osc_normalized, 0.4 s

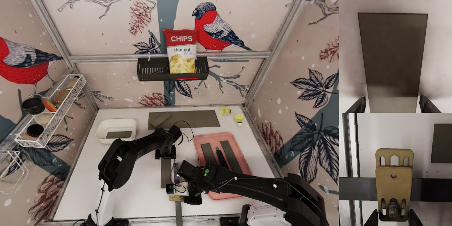R 109 -53 60, -8 30 -95, 100 0 -8, 33. L 326 36 16, 9 1 -100, 1 -100 -1, 60. Camera -62 18 811, 68 -1 -73, -2 -100 -1

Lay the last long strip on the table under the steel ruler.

[0.030, 0.046, -0.004, 0.000, 0.000, 0.000, 0.59, 0.006, -0.007, 0.069, -0.014, 0.000, 0.000, -0.65]
